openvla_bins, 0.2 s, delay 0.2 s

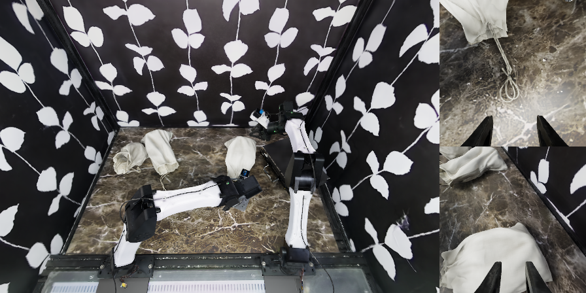R 161 -70 957, -76 12 63, 39 -70 60, 25. L 71 216 810, 17 27 95, 90 34 -26, 49. Camera 877, 1 -63 -77

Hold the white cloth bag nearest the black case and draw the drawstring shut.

128 128 128 128 128 128 68 128 128 128 128 128 128 140
